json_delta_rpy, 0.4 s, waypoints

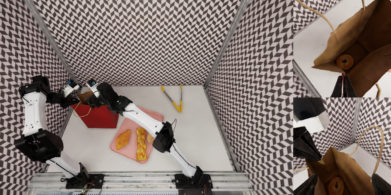R 388 258 303, 54 78 -32, 82 -57 0, 92. L 370 361 270, 46 -43 -78, -68 -73 0, 2. Camera -104 -58 878, 63 1 -78, 0 -100 -2

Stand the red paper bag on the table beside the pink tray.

{"right": {"position": {"x": -5.9, "y": -8.8, "z": 28.5}, "rotation": {"roll": 2.0, "pitch": -1.5, "yaw": 0.0}, "grip": 1.00}, "left": {"position": {"x": 0.2, "y": -0.1, "z": 0.1}, "grip": 0.01}}
